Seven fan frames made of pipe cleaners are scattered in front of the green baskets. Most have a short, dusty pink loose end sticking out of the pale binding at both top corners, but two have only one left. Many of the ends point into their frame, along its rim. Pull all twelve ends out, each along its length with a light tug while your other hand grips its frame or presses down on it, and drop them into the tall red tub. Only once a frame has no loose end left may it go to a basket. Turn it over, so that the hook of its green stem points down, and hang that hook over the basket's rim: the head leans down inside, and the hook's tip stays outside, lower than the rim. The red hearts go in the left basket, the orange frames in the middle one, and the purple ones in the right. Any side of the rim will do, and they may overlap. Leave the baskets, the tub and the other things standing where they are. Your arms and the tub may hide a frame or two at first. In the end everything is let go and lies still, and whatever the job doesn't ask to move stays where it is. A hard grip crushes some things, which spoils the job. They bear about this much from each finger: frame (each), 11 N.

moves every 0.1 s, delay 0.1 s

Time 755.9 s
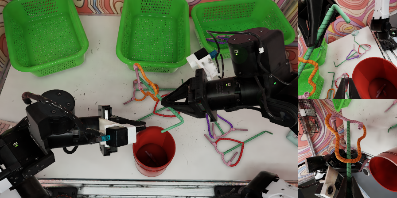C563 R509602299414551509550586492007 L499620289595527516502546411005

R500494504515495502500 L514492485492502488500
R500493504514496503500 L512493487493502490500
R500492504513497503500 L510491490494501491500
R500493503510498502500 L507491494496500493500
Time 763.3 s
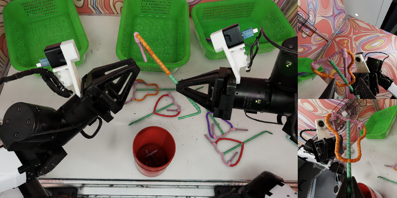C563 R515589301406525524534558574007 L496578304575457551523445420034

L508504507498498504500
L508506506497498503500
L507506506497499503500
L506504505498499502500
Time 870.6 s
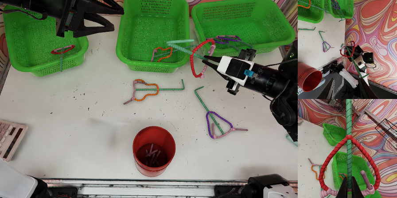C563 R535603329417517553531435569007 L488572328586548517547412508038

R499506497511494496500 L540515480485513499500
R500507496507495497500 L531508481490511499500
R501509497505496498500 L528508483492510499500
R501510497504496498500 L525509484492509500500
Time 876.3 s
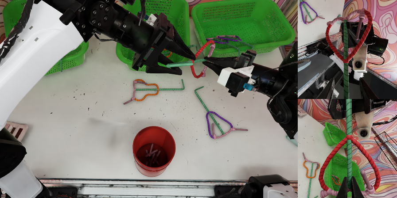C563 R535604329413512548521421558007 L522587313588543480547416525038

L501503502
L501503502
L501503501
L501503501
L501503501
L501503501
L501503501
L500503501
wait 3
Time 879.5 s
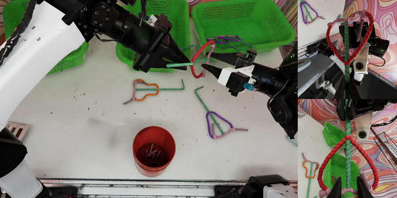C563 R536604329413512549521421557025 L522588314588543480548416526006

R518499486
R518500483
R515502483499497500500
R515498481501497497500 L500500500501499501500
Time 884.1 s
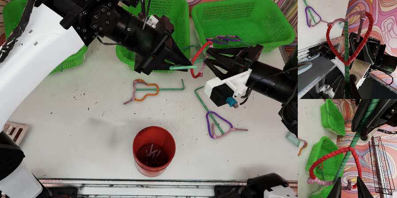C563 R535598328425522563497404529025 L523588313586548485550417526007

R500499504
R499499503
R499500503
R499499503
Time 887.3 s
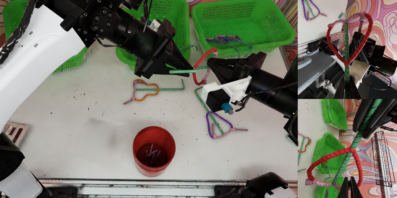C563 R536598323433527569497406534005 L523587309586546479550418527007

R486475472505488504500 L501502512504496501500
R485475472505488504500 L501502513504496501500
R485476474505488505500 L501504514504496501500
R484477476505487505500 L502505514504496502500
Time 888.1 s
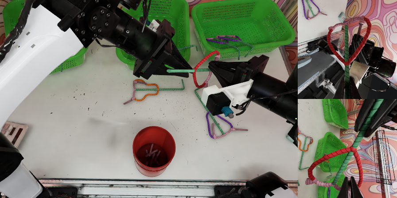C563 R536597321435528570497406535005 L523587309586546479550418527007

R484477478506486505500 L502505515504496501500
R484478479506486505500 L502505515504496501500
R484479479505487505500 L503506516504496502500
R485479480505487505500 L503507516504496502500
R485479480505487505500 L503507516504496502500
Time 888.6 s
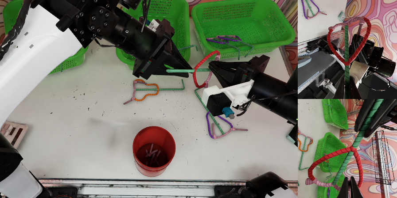C563 R536597321434528570497406535005 L523586308586546479550418527007

R485478480506487505500 L503506517505496501500
R485479481506487505500 L503506517505496501500
R485477477506487505500 L503506517505496501500
R484475475506487505500 L503506517505496502500
R484474473505487505500 L503506517505496502500
R484473472505487506500 L504507518505495502500
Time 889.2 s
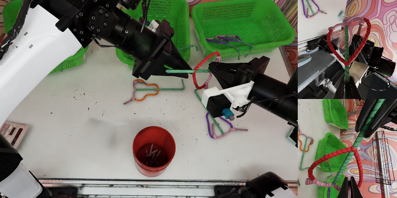C563 R536597320435529570496406535005 L522586308586546478550418527007

R483472472506486506500 L504507519505495502500
R482472471506486507500 L504508519505495502500
R482473473506485507500 L505509520505495502500
R482473475506485507500 L505509521505495502500
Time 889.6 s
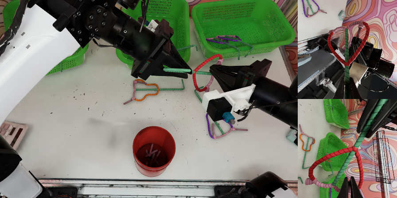C563 R536596318436530571496407536005 L522585307586546478550418527007

R482473477507485507500 L506510521505495502500
R482473478507485507500 L506510521505495502500
R482473479507484507500 L506510521505495502500
R482473479507484507500 L506510521505495502500
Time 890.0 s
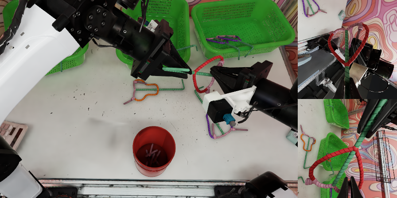C563 R537596317436530571496407537005 L522585307586546478550418527007

R481473479507484507500 L506510521505495502500
R481473479507484507500 L506509521505495501500
R481473479507484507500 L506510521505495502500
R479472480505488506500 L506510522505495502500
R478470480502491505500 L506511523505495502500
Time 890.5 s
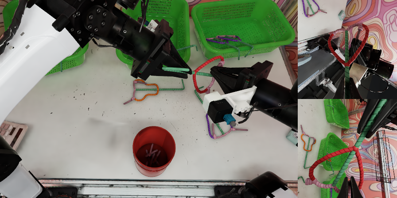C563 R537596317436531571496407537005 L522585307586546478550418527007

R477469481499495505500 L507512524506495502500
R476468483498497506500 L508513525506494502500
R477469482500490505500 L508515527506494502500
R478470480501481505500 L509517528506494503500
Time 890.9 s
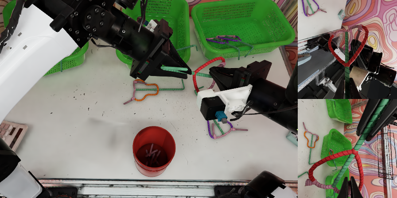C563 R536595316444538574495410543005 L521585306586545478550418527007

R478471479503475506500 L510519529506494503500
R476472477506472507500 L509520529505494504500
R474475476506473508500 L508522528504494505500
R473476476507476508500 L508522527503494505500
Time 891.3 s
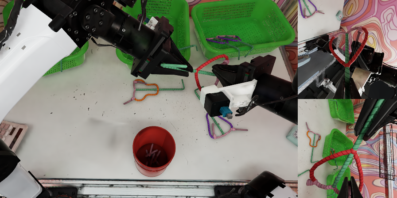C563 R537594316443541571493411546005 L522584307587544479549416525007

R473475477506477508500 L507521527504494505500
R473474477507478509500 L507521526504494505500
R472474477506478509500 L507521526504494505500
R473474478506478509500 L507521526504494505500
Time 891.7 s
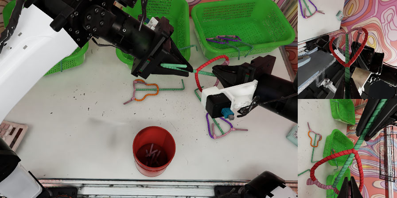C563 R537594316442542570491411546005 L522584307587544479549416525007

R473474478506478509500 L507521526504494505500
R473474478506478509500 L507521526504494505500
R473474478506479509500 L507521526504494505500
R473474478506479509500 L507521526504494505500
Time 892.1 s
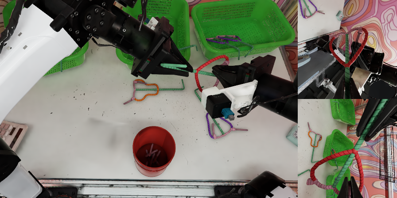C563 R537594315442542570491411545005 L522584307587544479549416525007

R471473478509483511500 L508521527504494505500
R470473478513487512500 L508522527504494505500
R469472479517491514500 L508522527504494505500
R470469481519493517500 L510521529505494504500
R472465483519487521500 L511520531506494503500
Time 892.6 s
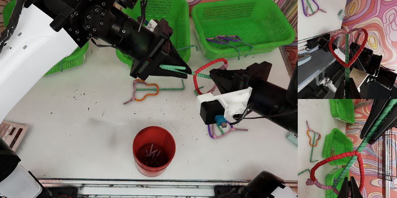C563 R535596314445539574491409541005 L521585306586545478550418527007

R474461483518479524500 L512520533507494503500
R473460483518478523500 L513520533508494502500
R470460480518479521500 L512520532508494503500
R468460478516480517500 L510519529507494503500
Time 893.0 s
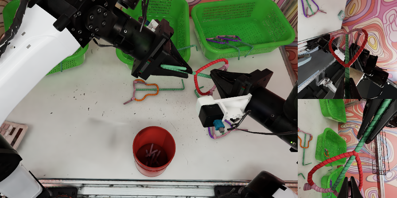C563 R536596315445527579500405532005 L522585307586545478550418527007

R469460478514480515500 L510519529507494503500
R481469485511486511500 L508516522504496503500
R496486498505496505500 L503507510
R499497503 L501499503
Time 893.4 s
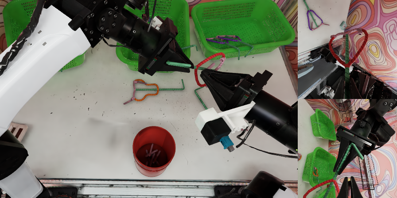C563 R527585307427508568508402520005 L525591315585550486552418524007

R502501505 L500495499
R502502505 L500495498
R501504505 L500495498
R500505503 L500496498
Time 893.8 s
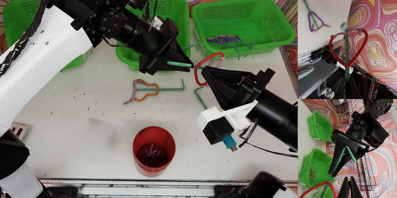C563 R527583308427505568510402519005 L525592315585551487552418524007

R500505503 L500497498
R500505502 L499499498
R501504501 L499500498
R500504501 L500500498
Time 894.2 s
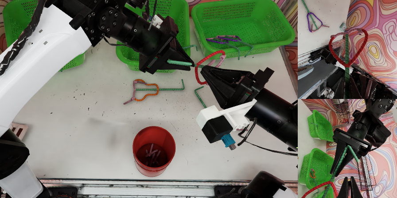C563 R527584308427506568510402519005 L525591316586550487552418523007

R500503501 L500500497
R500502500 L500500498
hold
hold
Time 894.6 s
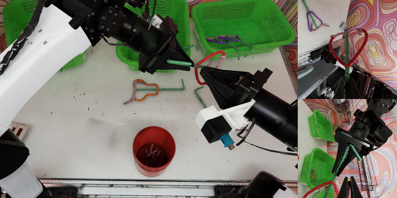C563 R527584308427506568509402519005 L525591315586550486552418524007

hold
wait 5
R502498494 L494505510503497501500
R502496488 L488511521506495503500
R502497484498500499500 L480517531510492506500
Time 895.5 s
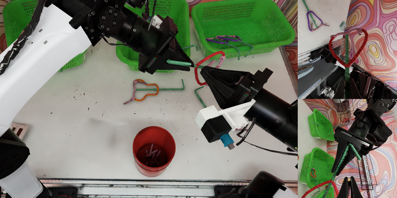C563 R527584308427506568509402519005 L525591316586550487552418524007

R502498483497500497500 L474523537512490508500
R503498486495501496500 L472527539514490510500
R504495490496502498500 L479519528511493508500
R502498493495501496500 L477515526513493508500
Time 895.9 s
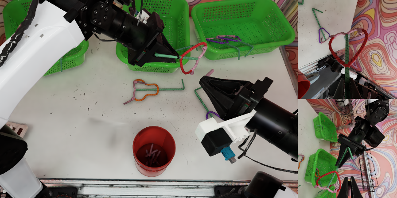C563 R526585303426510567506403522005 L518597326583556498555419522007

R499503494492501494500 L474516526514493509500
R495505494490500492500 L468520530515492511500
R491509494489498490500 L461516530516492513500
R490514494488498489500 L459511529518492513500
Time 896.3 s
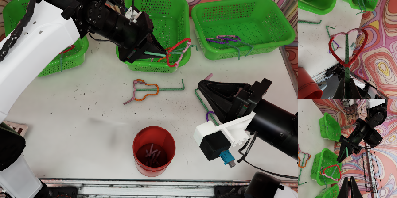C563 R525586301427519565500404528005 L511604334578562507560422518007

R489516493487497488500 L458509526518493513500
R489514490487496488500 L456508524517493514500
R489512489488495488500 L455506524517494514500
R490512487488495488500 L454505524517494515500
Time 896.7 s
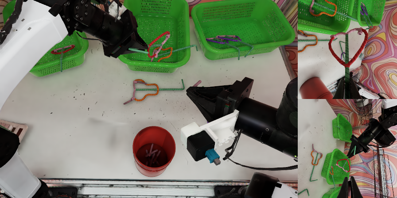C563 R520591300428536560487409539005 L500609343570569520568428513007

R494508488491496491500 L465503516513495512500
R495508487491495492500 L465502515513496512500
R495509485491495491500 L462502515513496513500
R493508483490494490500 L454502518513495515500
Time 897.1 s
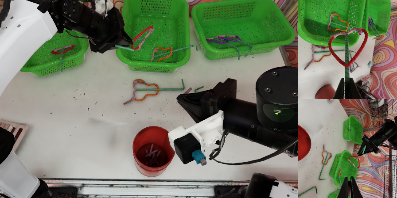C563 R517596298431550553475415547005 L490613349561573529575434508007

R494504485492494493500 L463500514511495512500
R495507486492495492500 L462500512510495513500
R495509485491495492500 L461502511510495514500
R492509483490493491500 L453503513510494515500
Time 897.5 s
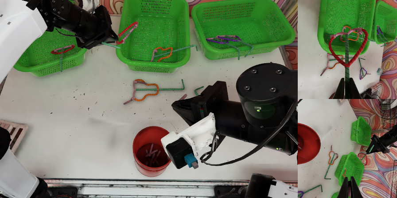C563 R515598295434559546465421551005 L480615354552577537581442507007

R495507486492495494500 L461501511509494512500
R496508485492495493500 L460500510508494513500
R496508484492495493500 L460500510508495514500
R493509483491494492500 L453501511508494515500
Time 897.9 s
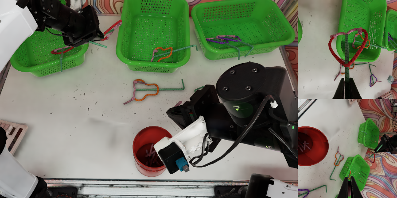C563 R512602293438567540457428554005 L469618358543580542586450508007

R495507486493495494500 L460500508506494513500
R497508486493495493500 L459502507505493514500
R497508486493495493500 L458502506505494514500
R494509485492495492500 L452504507504493516500
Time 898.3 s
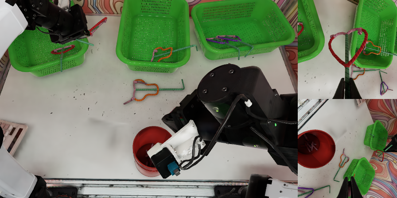C563 R510605290442574534450434556005 L458620362532582547591459510007

R496508486493496494500 L459504505504493513500
R497508486493496493500 L459505503503493514500
R498508486493496493500 L458507502502493515500
R496510485492496492500 L450506503502492516500
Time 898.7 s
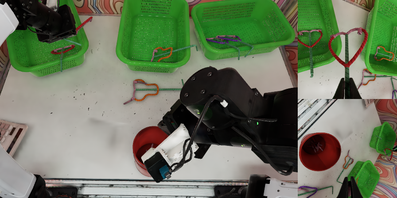C563 R509609288447579530444441558005 L447622364522584550594468514007

R497508487493496494500 L458504503502493513500
R498509486493496493500 L458506501501493514500
R498509486493496493500 L458510500500493515500
R496511484493496492500 L451514500499492516500
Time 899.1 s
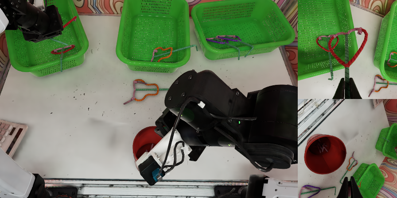C563 R507612287452584525439447559005 L436623365510585551596477519007

R498509486494497493500 L459512499499493513500
R499510486494497493500 L459515499499493513500
R500510487494497493500 L460521498498493514500
R499513487493497492500 L455526497497493515500
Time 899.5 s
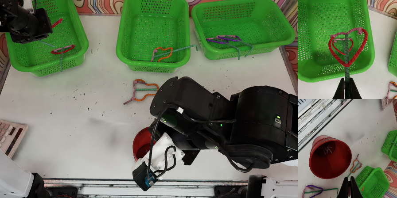C563 R506616284457588521434454559005 L425627366499586551596486524007

R500510488494497494500 L463520497498493513500
R500510488494497495500 L469525498499494511500
R501510488495498496500 L475531498499495510500
R502510489495498496500 L479530497499496508500
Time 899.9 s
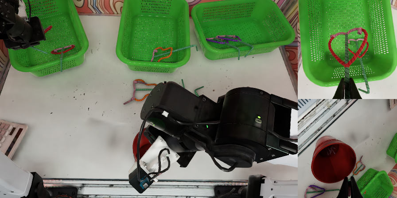C563 R505619283461590518431458559005 L416634365490587548596495528007

R502510490495498496500 L482526499500496507500
R502508491496498496500 L487522502502497506500
R502507492496498497500 L490518502502497506500
R502506492496498497500 L491519501501497505500
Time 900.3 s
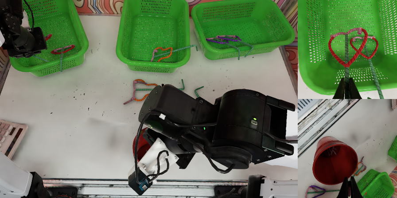C563 R505621283462591518430459559005 L413642364488587547596498529007

R503506492496499497500 L491517501501497505500
R503505493496499498500 L492517500501497505500
R503504494497499498500 L492517499501497505500
R503502496 L492515498500497504500
